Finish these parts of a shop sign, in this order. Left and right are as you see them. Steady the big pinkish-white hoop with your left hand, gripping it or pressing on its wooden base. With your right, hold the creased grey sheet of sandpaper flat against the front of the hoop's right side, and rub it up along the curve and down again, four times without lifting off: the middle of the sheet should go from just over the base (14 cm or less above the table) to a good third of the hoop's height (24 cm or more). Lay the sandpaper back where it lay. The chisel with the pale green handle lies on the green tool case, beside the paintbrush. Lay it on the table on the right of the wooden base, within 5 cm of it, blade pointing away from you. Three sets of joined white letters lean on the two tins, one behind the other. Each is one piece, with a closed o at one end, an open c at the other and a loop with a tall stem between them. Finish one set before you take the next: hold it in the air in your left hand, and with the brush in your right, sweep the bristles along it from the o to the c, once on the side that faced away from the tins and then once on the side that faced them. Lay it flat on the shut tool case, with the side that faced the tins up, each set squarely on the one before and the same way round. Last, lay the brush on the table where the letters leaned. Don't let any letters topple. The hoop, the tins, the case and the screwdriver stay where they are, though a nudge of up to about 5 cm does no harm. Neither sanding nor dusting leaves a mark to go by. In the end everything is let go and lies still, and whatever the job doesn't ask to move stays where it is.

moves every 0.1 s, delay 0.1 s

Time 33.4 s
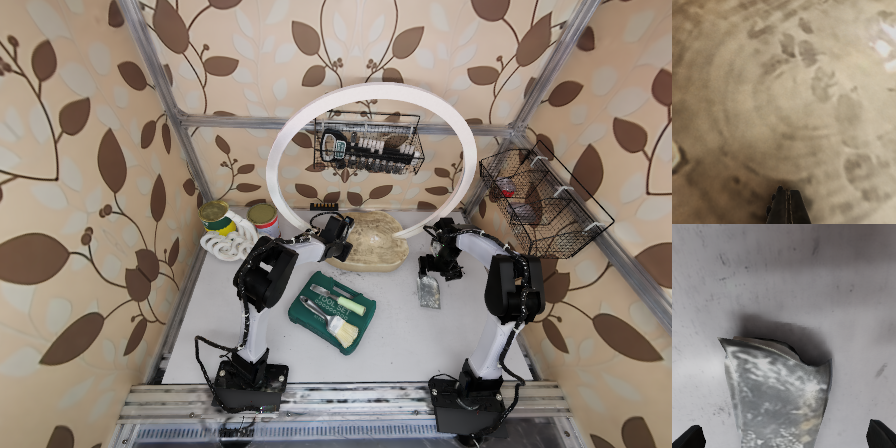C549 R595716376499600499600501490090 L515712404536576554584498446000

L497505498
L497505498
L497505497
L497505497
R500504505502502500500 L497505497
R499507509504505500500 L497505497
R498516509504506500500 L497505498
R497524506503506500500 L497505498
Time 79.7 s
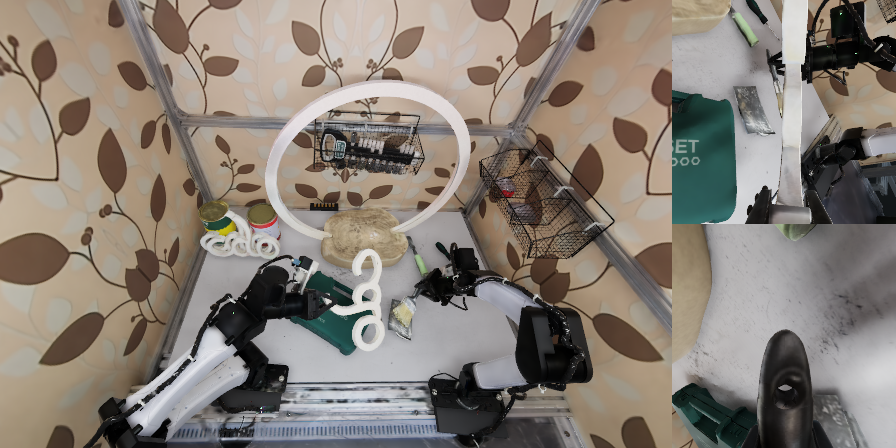C549 R578712362453582533557557440024 L505668331588537528546425453017

L505484503505502495490
L503487503504500496490
L502490503503500497490
L501493502
L500495502
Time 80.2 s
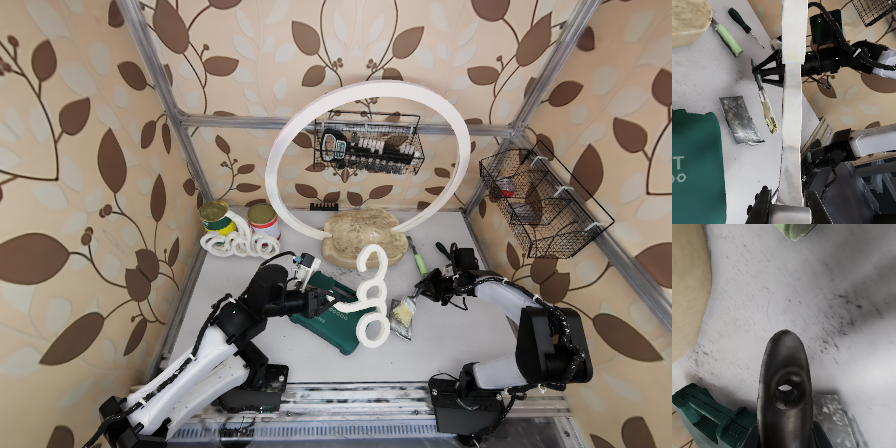C549 R578712362453582533557557440024 L506665331591532527542425449017

L500497501
L499499501
hold
hold
hold
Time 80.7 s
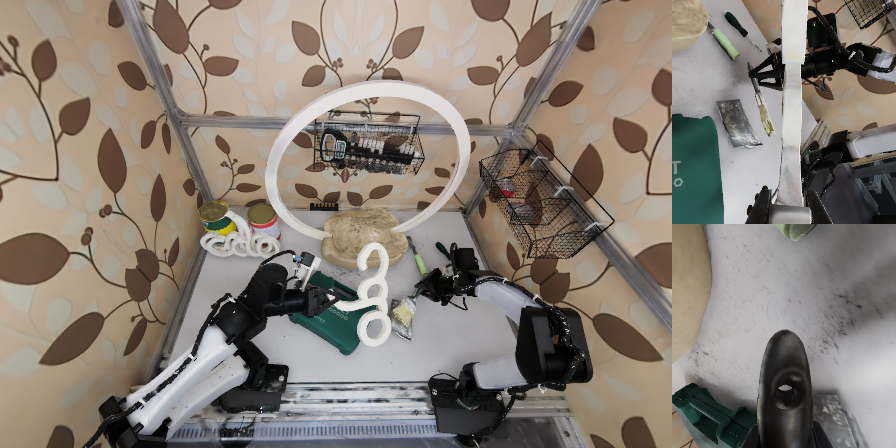C549 R578712362453582533557557440024 L506664331591531527541425448017

R492498499499502500507
R484495498499504501500
R463489492499503502500
R444485487498501502500
R443483481497499502500
R453484479496499501500
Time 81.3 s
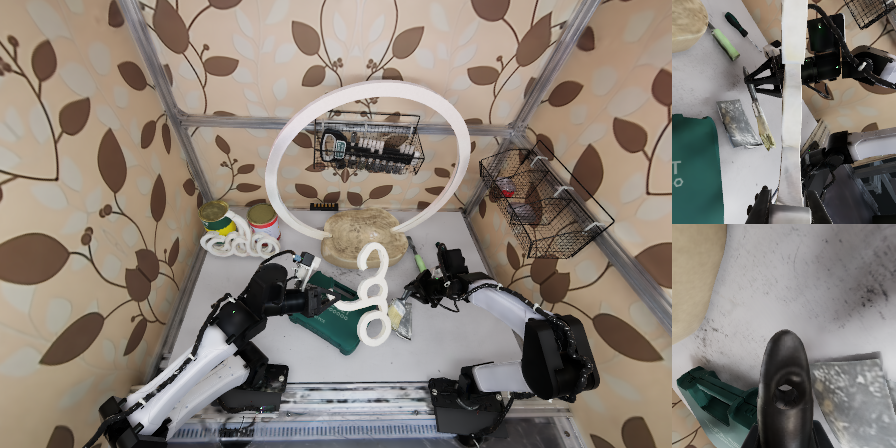C549 R562707357449581530557557442025 L506664331591531528541425448017

R477483487495500499500
R493482493495499497500
R502469514496500497500
R504461528497499498500
R503453544497500499500 L500502500
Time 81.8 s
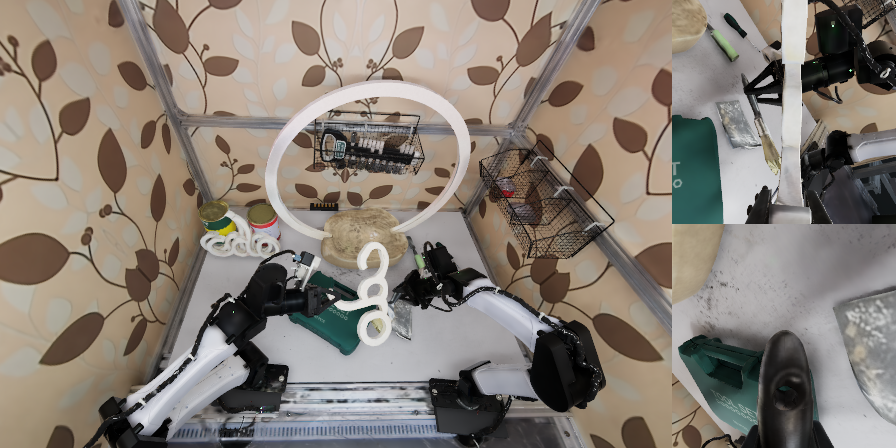C549 R556700355449583525559554441025 L506664331591531527541425448017

R504452549496499499500 L500503500
R504456547494498499500 L500503500
R504458545493498499500 L500502500
R505459542492498499500
R505460541492498499500
